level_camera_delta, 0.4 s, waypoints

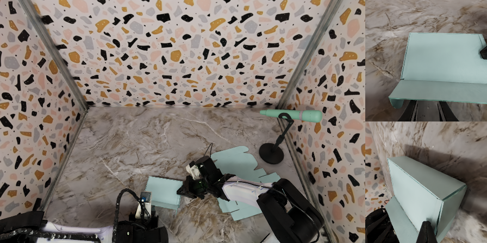R -18 807 299, -77 63 3, 63 77 -4, 0. L -135 797 232, 9 61 79, 99 0 -12, 24. Camera 859, -1 76 65, 100 1 0

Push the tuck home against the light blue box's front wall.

R505508495497500497500 L498485508494499502499
